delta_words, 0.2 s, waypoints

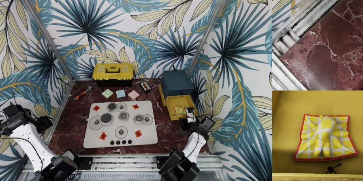R 341 764 359, -9 62 78, 99 -1 12, 54. L -513 659 245, -27 93 25, 68 1 73, 76. Camera 888, 1 78 62, 100 -1 0

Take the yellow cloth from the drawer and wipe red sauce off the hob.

R right 7 up 4 near 1 cw 2 open 1 L tipaway 0 open 1
